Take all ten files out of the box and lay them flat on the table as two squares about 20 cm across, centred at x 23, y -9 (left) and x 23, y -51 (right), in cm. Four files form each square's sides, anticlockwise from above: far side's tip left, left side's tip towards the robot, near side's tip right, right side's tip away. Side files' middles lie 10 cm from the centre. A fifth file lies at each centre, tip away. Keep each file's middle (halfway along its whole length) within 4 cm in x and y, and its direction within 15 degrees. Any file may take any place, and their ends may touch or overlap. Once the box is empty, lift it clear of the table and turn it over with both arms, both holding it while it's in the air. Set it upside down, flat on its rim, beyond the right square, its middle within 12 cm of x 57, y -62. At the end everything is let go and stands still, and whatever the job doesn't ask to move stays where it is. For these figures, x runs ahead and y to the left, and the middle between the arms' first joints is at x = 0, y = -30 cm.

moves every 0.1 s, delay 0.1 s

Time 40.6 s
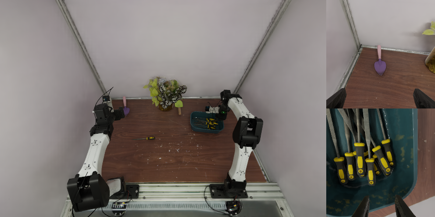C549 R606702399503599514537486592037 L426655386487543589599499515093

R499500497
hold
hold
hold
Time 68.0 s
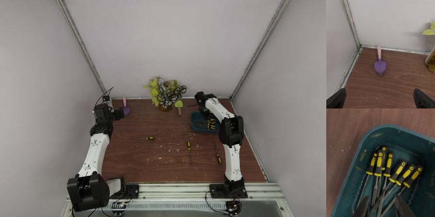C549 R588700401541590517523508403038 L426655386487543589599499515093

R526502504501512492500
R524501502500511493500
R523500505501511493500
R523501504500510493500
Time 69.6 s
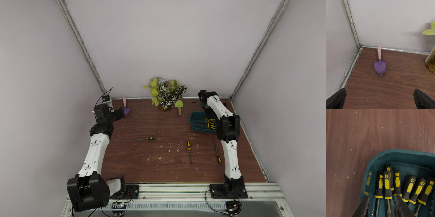C549 R598702407550586513504513401038 L426655386487543589599499515093

R504500499
hold
hold
hold
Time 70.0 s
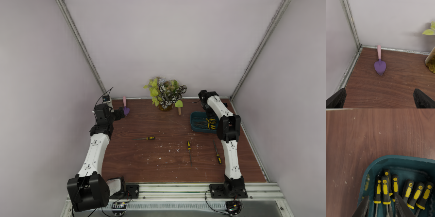C549 R600702406552584511502511401038 L426655386487543589599499515093

hold
hold
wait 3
R499505501500497506490
R500510502501495511490
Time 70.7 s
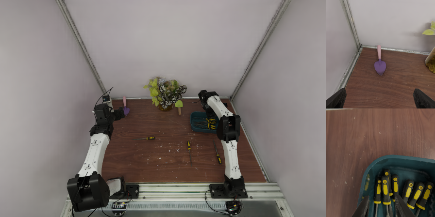C549 R600702406552585511502511401036 L426655386487543589599499515093

R499514502502493516494
R497509503505491519500
R493502508509491518500
R490499511511491515500
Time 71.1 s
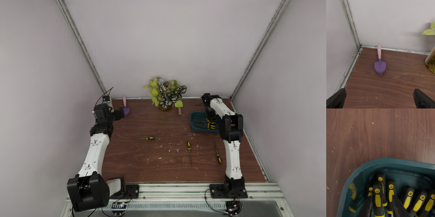C549 R603711404544589507504506400028 L426655386487543589599499515093

R488497512510492511500
R489500510507494508500
R491499508505496506500
R493498506504497505500
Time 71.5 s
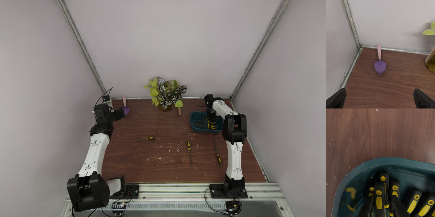C549 R602714404535593512508510401028 L426655386487543589599499515093

R494500503502498504500
R495503500501498503500
R496505499500498503500
R496508499499498503500
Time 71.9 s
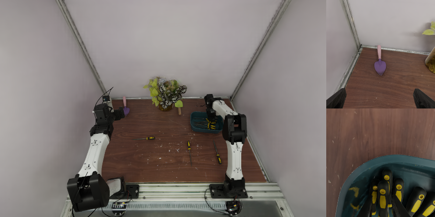C549 R601715406533593514509512401028 L426655386487543589599499515093

R496507499499498503500
R496507499499498503500
R496507499499498502500
R496507499499498502500
R496507499499498502500
R496507499499498502500
R496507499
R497505499
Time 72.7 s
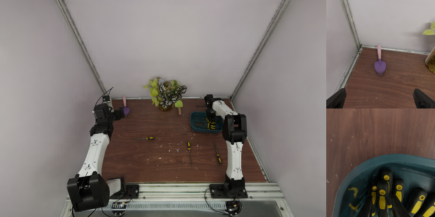C549 R601715405533593514509512401028 L426655386487543589599499515093

R498503500
hold
hold
hold
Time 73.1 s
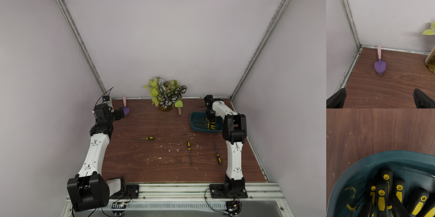C549 R600717405531594514510511401028 L426655386487543589599499515093

R500500500500500500472
R500500500500500500472
R500500499500500500487
R500500499500500500487
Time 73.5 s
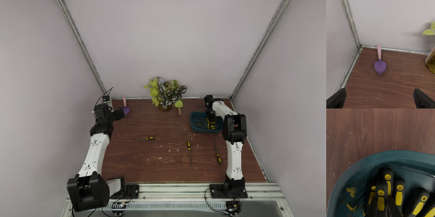C549 R600717405531594514510511401014 L426655386487543589599499515093

R500500499500500500487
hold
hold
hold
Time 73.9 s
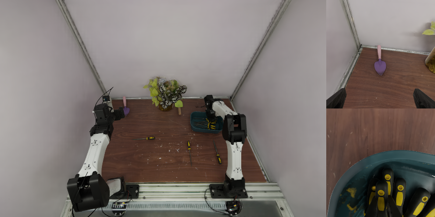C549 R600717406531594514511512401014 L426655386487543589599499515093

hold
hold
R500499498
R500499498
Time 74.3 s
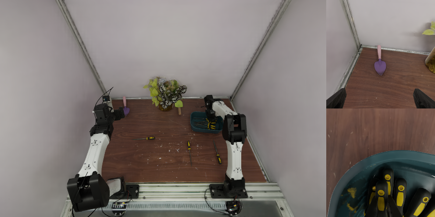C549 R600717406531594515511512401014 L426655386487543589599499515093

R500499498
R500499498
R500499498
R500499498
R500499498
R500499498
R500499498
R500499498
R500499498
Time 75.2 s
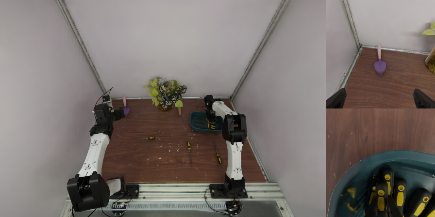C549 R600717406531594515510512401014 L426655386487543589599499515093

R501499498
R501499498
hold
R500492499500500495490
R500484499500500489490
R504477500501500484490
R506470503502499480490
R511467508504499478490
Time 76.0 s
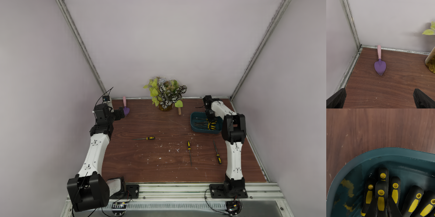C549 R600715403537592512510508401014 L426655386487543589599499515093

R516465510505499477490
R523453513506502482490
R529440514506504488490
R523427515510504492490
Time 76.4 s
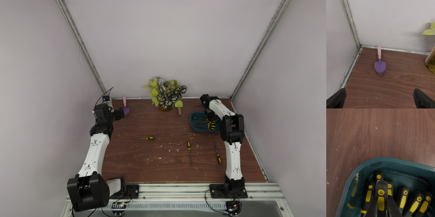C549 R603706403551585511512506401014 L426655386487543589599499515093

R517426510510503494490
R499441497505496496490
R483447490503490497490
R470464485499484497490
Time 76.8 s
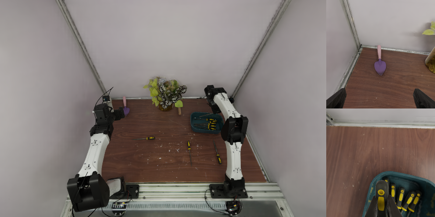C549 R606688404553583515511511401014 L426655386487543589599499515093

R460474485497479498490
R469483492498482498490
R470490494499482499490
R468492494499481501490
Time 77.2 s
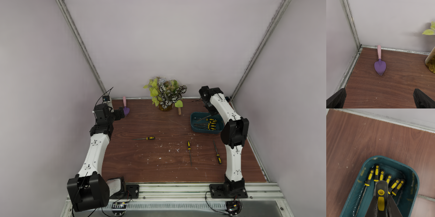C549 R596683397552584517527503404014 L426655386487543589599499515093

R471490497501483501490
R463486500504480503490
R460488500505479503490
R466489501506482503490
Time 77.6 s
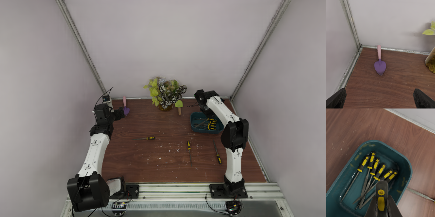C549 R588685390550585517544493410014 L426655386487543589599499515093

R462489501506480504490
R460490501506478504490
R465490503506481504490
R461490502506480505490
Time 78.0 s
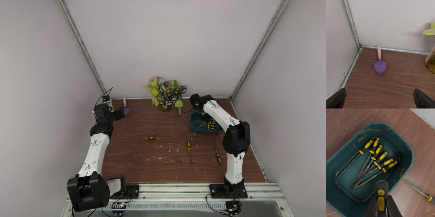C549 R578686384545586522560489421014 L426655386487543589599499515093

R458490501506478505490
R465490503506482504490
R460489502506480505490
R458490501505478505490
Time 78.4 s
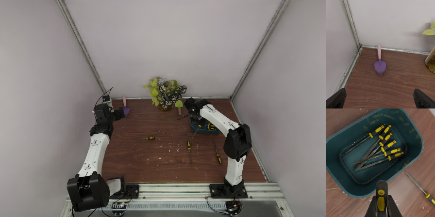C549 R570687379540588526573487433014 L426655386487543589599499515093

R464491501505481505490
R459490500505480505490
R456490499505478505490
R462490501506482505490
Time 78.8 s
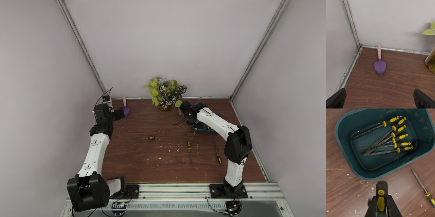C549 R560688375534589530585485450014 L426655386487543589599499515093

R458491499505480505490
R456490498505478506490
R461490501506481506490
R457490498505479506490
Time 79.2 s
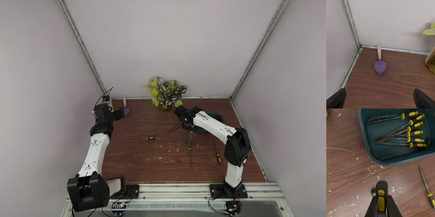C549 R551690369528590533593483468014 L426655386487543589599499515093

R454490497505478506490
R459489500506482506490
R456490497505480506490
R454490496505478506490
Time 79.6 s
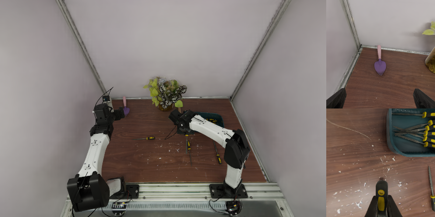C549 R542691365522591535597482487014 L426655386487543589599499515093

R459490498505481506490
R454491495504480506490
R451492494504478507490
R456492497504481507490
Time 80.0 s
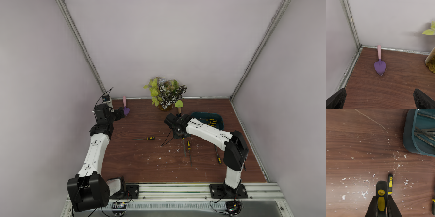C549 R534692360517592536598481503014 L426655386487543589599499515093

R451493496504479507490
R448494495504478506490
R452495497504481506490
R447496496503480506490
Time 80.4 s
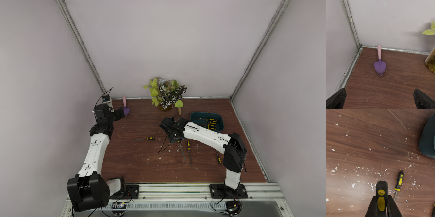C549 R525692354509593536595481525014 L426655386487543589599499515093

R444497495503479506490
R447496497503481507490
R444497493503479507490
R443496492503478507490
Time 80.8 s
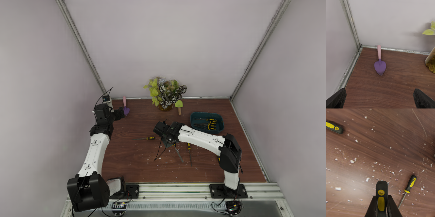C549 R515694348504593535588480542014 L426655386487543589599499515093

R445496495503480507490
R442496492503479507490
R441497490503478507490
R444496491503480507490
